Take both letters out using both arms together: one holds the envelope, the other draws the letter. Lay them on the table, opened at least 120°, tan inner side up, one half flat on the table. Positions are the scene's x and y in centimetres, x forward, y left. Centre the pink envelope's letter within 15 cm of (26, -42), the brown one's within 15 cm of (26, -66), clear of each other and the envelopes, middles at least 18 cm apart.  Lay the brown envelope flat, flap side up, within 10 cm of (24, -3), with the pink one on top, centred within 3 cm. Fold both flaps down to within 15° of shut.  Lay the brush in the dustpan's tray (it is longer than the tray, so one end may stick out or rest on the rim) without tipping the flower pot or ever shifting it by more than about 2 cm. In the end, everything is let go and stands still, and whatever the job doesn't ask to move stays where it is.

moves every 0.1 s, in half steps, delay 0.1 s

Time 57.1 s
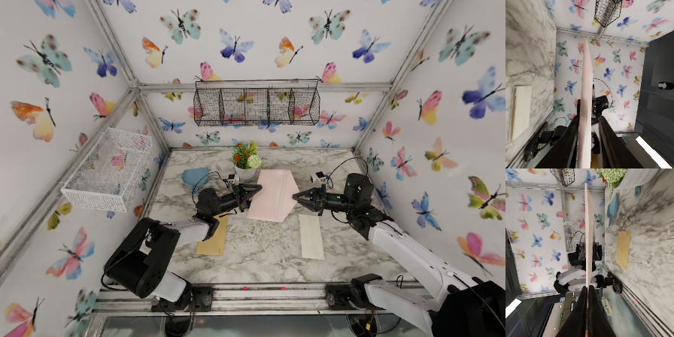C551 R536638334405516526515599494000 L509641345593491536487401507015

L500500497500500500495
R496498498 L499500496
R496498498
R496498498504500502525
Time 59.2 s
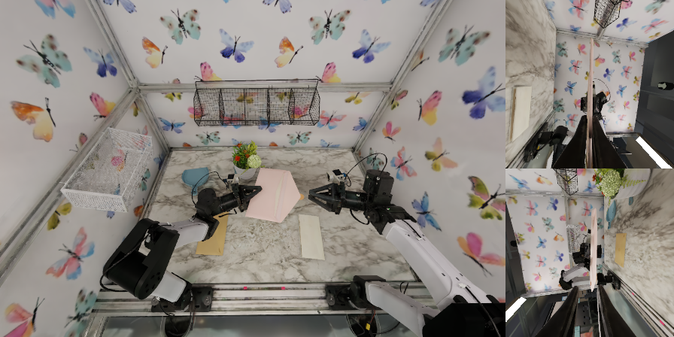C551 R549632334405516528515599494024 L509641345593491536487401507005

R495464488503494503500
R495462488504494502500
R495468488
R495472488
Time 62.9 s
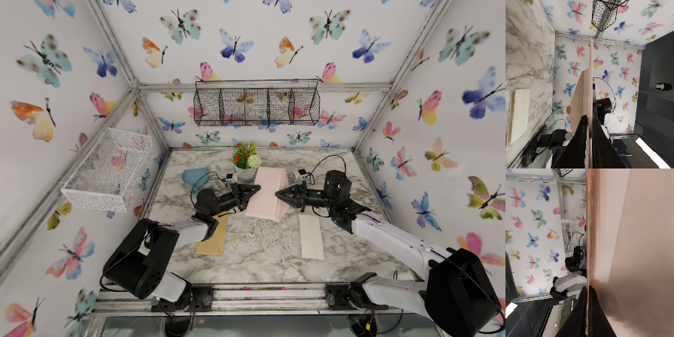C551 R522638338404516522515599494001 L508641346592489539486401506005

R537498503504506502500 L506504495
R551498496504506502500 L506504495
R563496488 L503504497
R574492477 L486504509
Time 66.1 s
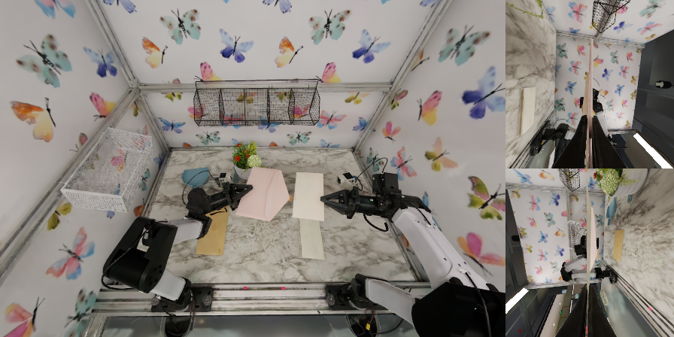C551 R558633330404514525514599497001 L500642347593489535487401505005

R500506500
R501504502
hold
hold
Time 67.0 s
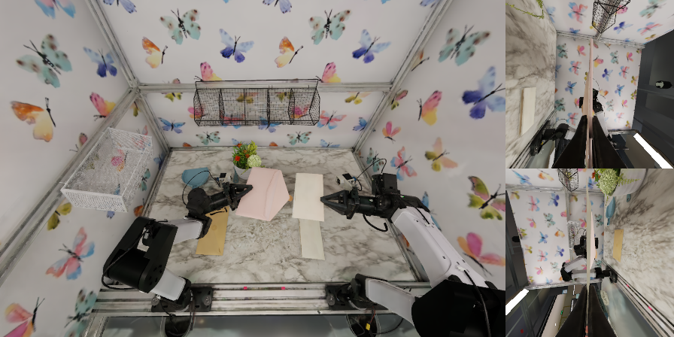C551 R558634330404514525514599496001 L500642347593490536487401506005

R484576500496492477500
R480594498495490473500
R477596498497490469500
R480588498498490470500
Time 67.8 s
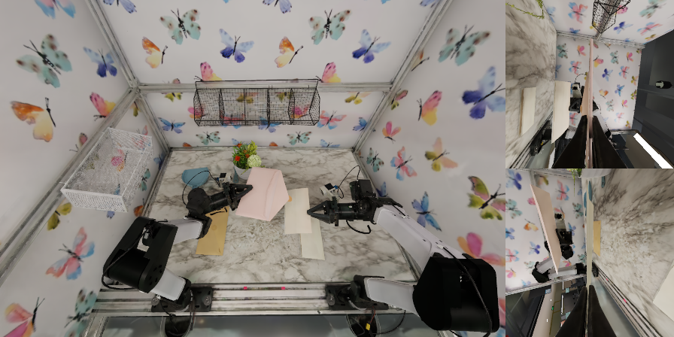C551 R550658328407535512534594493001 L500642347593490536487401506005

R451566528505500481500
R449558527503500485500
R445554534503504485500
R440550537504504486500
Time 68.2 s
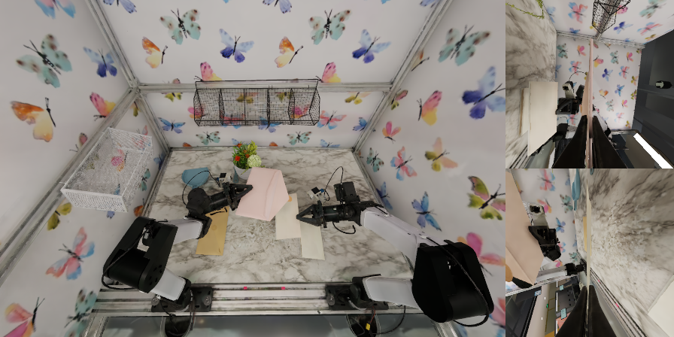C551 R543667329409541508541591494001 L500642347593490536487401506005

R439546536504504486500
R437548537504506486500
R436550538506506485500
R442542536507506486500
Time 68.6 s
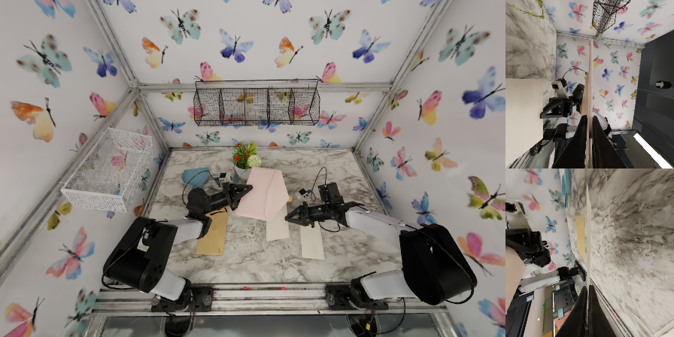C551 R534675331412547504547588494001 L500642347593490536487401506005

R443546538507506489500
R442544543509508492500
R445546543512508495500
R450546540512508498500
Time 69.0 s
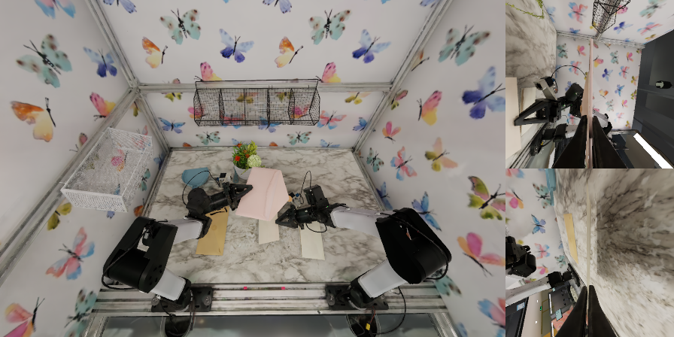C551 R525685331415552501552585492001 L500642347593490536487401506005

R458542538514508501500
R461542535514508501500
R472526529513508503521
R482514523508508501521
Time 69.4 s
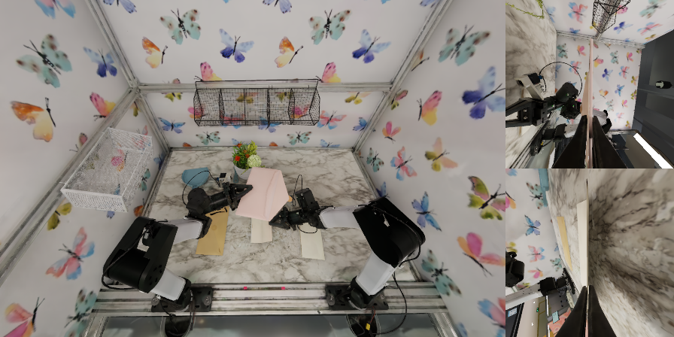C551 R520693334415552503552585494003 L500642347593490536487401506005

R491506518504508499515
R493500514507506499500
R495502512506506498500
R493502511504506499500
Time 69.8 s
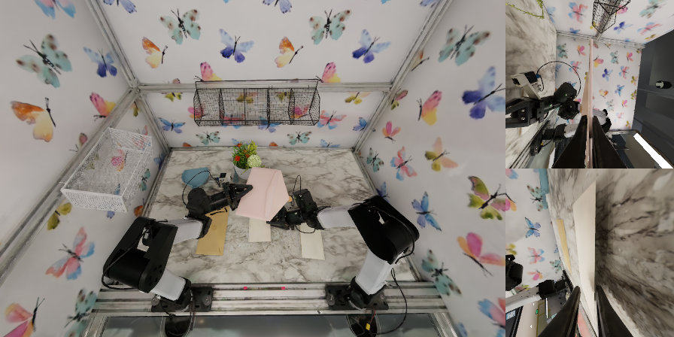C551 R519694335415552505552585494020 L500642347593490536487401506005

R506496508
R520488502
R533484499
R541476497
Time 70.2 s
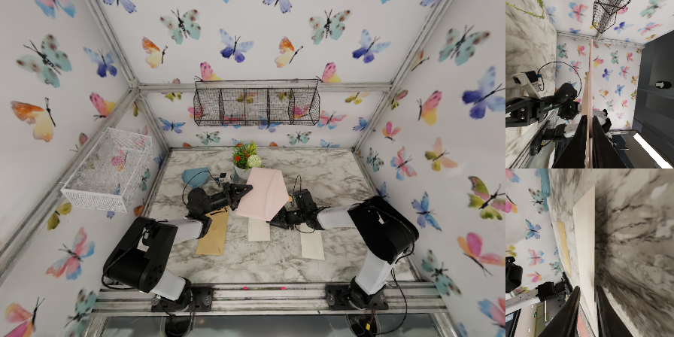C551 R519694336415553507552585494020 L500642347593490536487401506005

R547454494505502512494 L492522494502496512496
R548440489506502523494 L483544489505494525496
R550434482507502533490 L475560482507490533496
R547426487511504538493 L470558480514490538496
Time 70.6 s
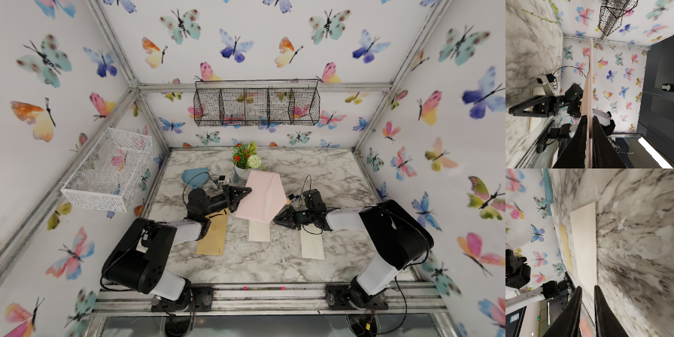C551 R527691335414550510549587491013 L499648346593496538493400507005

R542418491512504542488 L472560479515490540496
R540412492513504544492 L472566482513490541496
R496422501513500534500 L480548488510492531496
R451434507511496522500 L488526495508496519496
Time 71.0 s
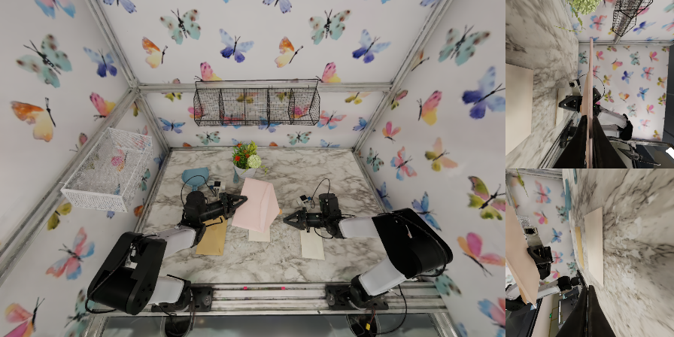C551 R535684334408535517534594489000 L495657343590511541511401503005

R440446509512494514500 L494508500508498509496
R438450516509498508500 L496496501507498505496
R441452529507504505500 L498492501507498502496
R458434530505506503500 L498490501507498502496
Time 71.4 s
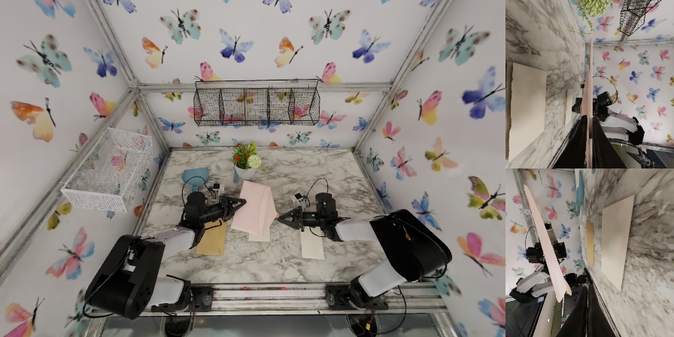C551 R526677333405528515528596493000 L493660342589517542517402502005

R474416522504504502500 L498488501506498500496
R494404518504506502500 L500490500
R501394510 L500494500
R490404506
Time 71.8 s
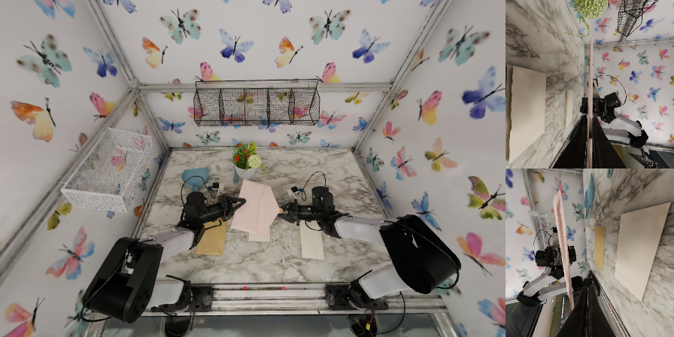C551 R522667336405526516526596495000 L493659343589516543518402500005

R480420504
R458440506495500497500
R447452508
R441466510
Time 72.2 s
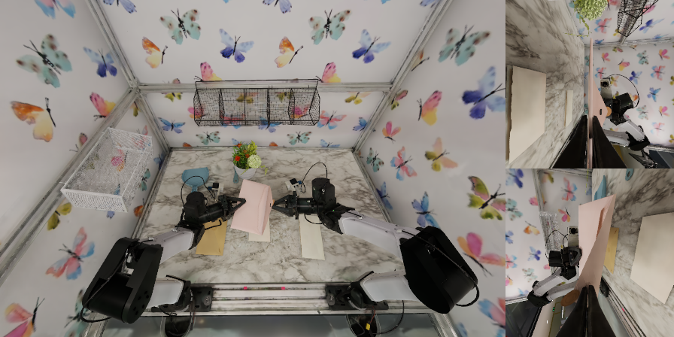C551 R516655336405526515526597497000 L493659343589516544518402500005

R440482516
R446502519496506498500
R450508521497506500500
R467506520503506503500
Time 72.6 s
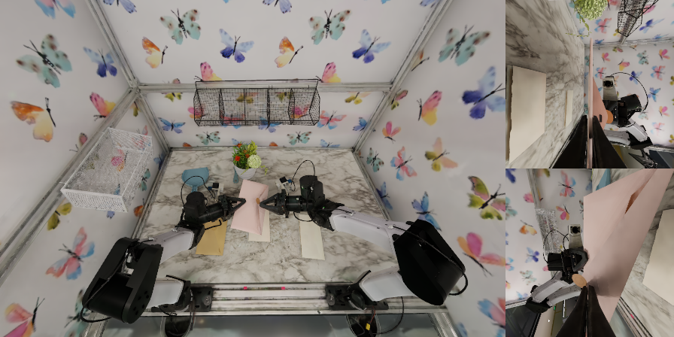C551 R508656337405529514528596493000 L493659343589516544518402500005

R480498520507506505500
R489494517509504505500
R490498513509504505500
R504486507508502504500
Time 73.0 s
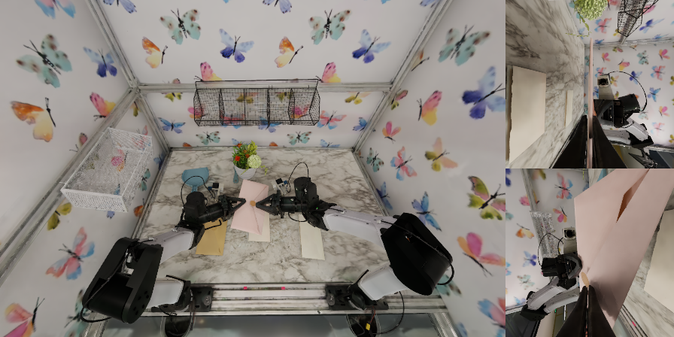C551 R505659338405529516528596492000 L493659343589516544518402500005

R513472503
R521462500
R519462497
R522458498
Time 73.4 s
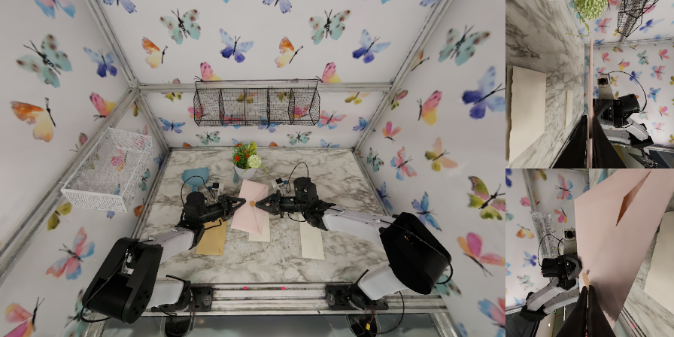C551 R506658339406528516528596492000 L493659343589516544518402500005

R520462496
R519462495
R519460495505498503500
R519460495507498502500
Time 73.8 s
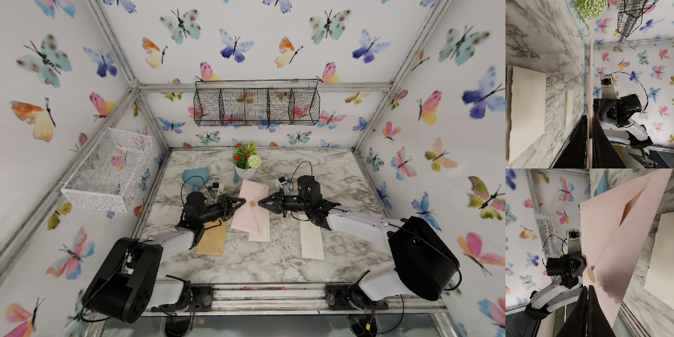C551 R508655338406529517527596491000 L493659343589516544518402500005

R519460495507498502500
R517460496507496502500
R513464497507496502500
R507466499508496504500
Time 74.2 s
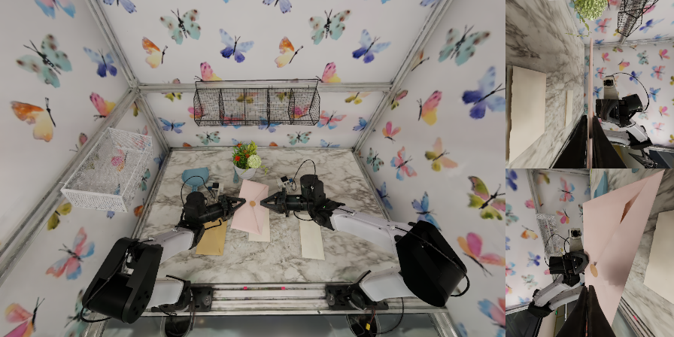C551 R510654338406529516528595490000 L493659343589516544518402500005

R504466499509498505500
R504464502511498504500
R504464502511498504500
R504462502511498504500
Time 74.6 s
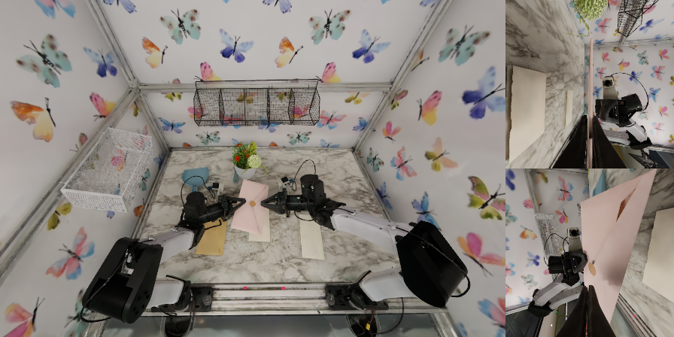C551 R510654337406530516528595490000 L493659343589516544518402500005

R503464503509498505500
R501474502508498504500
R501492502
hold
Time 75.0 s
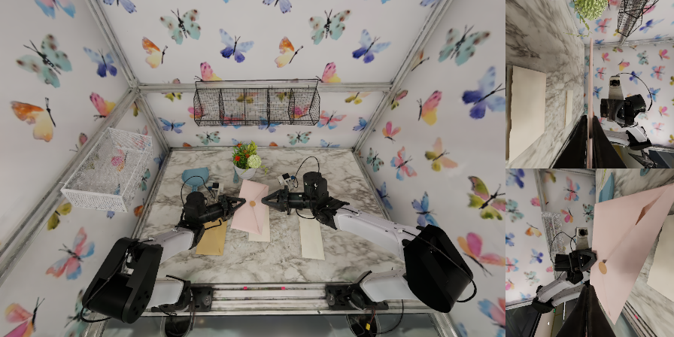C551 R511649338405527516526596495000 L493659343589516544518402500005

R500504500
hold
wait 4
R526514494 L478510495501498504496
R554524486 L455520490502496509496
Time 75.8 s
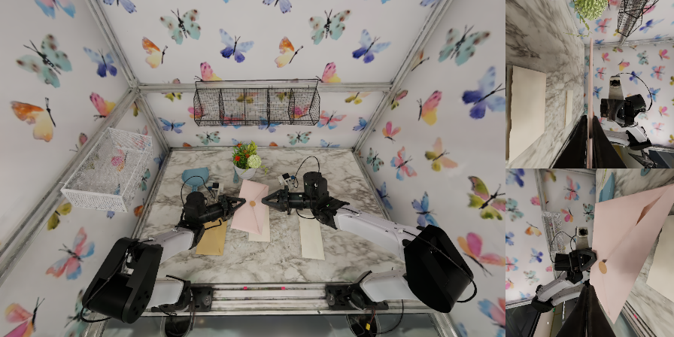C551 R511649338405527516526596495000 L493659343589516544518402500005

R571534479 L443530485502496512496
R578538468 L439544478500498516496
R576538463 L441552474497500515496
R570540462 L443552472496500517496
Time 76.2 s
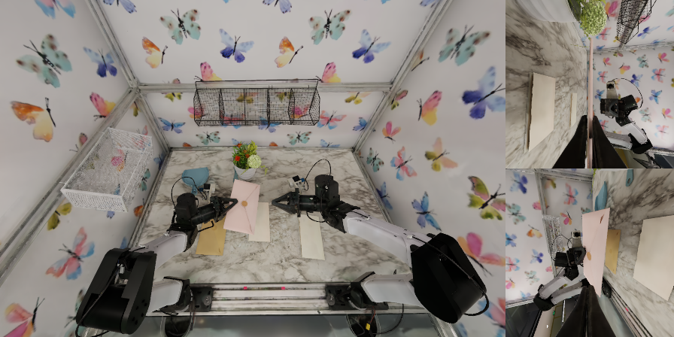C551 R524654337406527519526596495000 L482661342585519549523403499005

R572542461497494500500 L443552469496502517496
R572544458497492500500 L442552468499502517496
R567544459497492500500 L446552467497502515496
R568546456497492500500 L446556464497504515496
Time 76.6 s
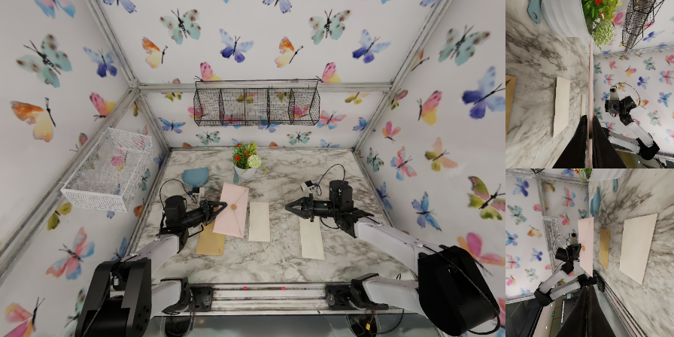C551 R535658335406527521526596495000 L473665341581524553529404499005

R568550453496490498500 L445556463496504517496
R561548454496490498500 L449550464496504514496
R560552450495488494500 L448546466497504513496
R561554449491486489500 L445540468500506513496
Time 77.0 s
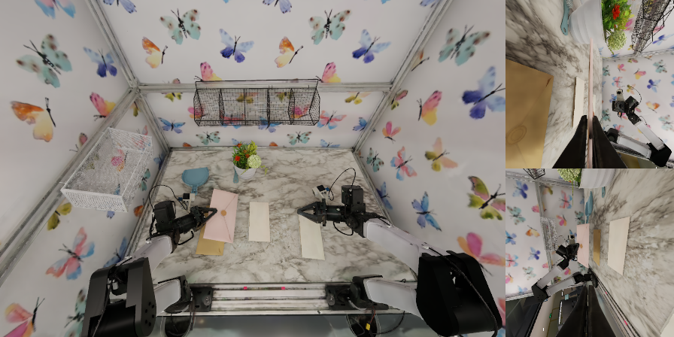C551 R546663332407529522529596496000 L462672338577532555537407502005

R552548453491488489500 L453534475502506512496
R552550453490488488500 L478526477500508506496
R553554445488486486500 L503516476498512501496
R547548453488488489500 L509508482499510498496
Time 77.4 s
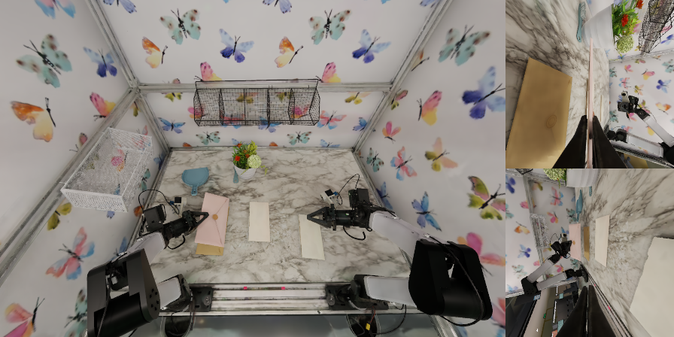C551 R557670330409536520536593496000 L454676336574536557543410501005

R548550452487488485500 L507504489497506497496
R551552449490488482500 L505502493499506496496
R544546456490490485500 L505500493498504494496
R545548454487490485500 L503500495499504496496
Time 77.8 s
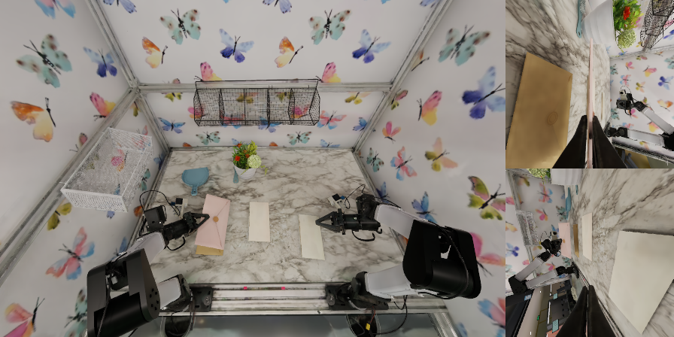C551 R568678327412545518545589497000 L455677335576537554543410500005

R541544455486488486500 L502500496
R543542458486490486500
R526532463485492492500
R518526462485492494500
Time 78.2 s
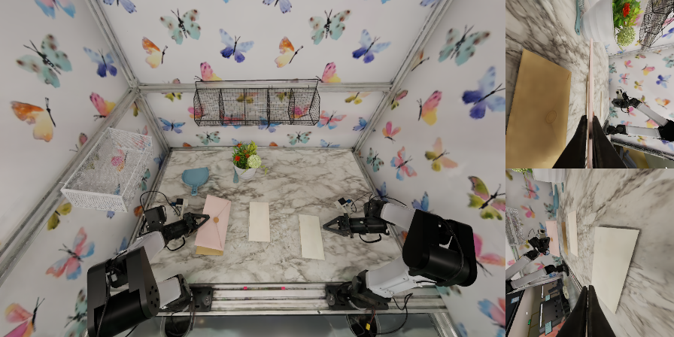C551 R575683325416551517552586498000 L456677334577536553542409500005

R514524464483492496500
R516522466482494497500
R514520467483494499500
R509516467483496501500
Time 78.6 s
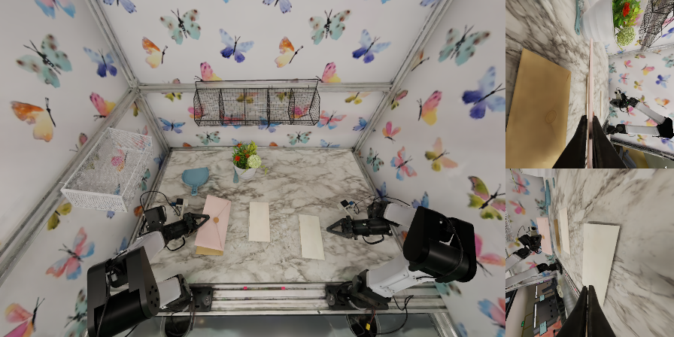C551 R579686324419556515557582499000 L456677334577536553542409500005

R506514466483496501500
R503514469481496503500
R503512469481496503500
R501512470483498504500
